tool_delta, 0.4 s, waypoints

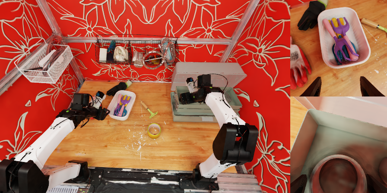R 268 620 514, -15 82 56, 97 1 25, 92. L -253 631 432, 32 72 61, 89 -1 -45, 60. Camera 794, 0 76 65, 100 1 0

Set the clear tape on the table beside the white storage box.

R498502502498499502501 L499500500501500500500
